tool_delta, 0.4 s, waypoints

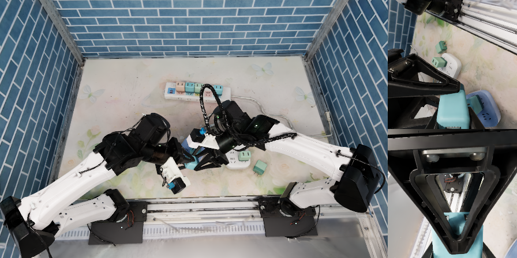R 16 700 247, -77 50 -38, -27 28 92, 40. L -9 687 242, 74 68 3, -61 68 -39, 26. Camera 901, 1 89 46, 100 -1 0

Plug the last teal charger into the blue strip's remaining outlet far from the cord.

R500500500500500500520 L500500500500500500474
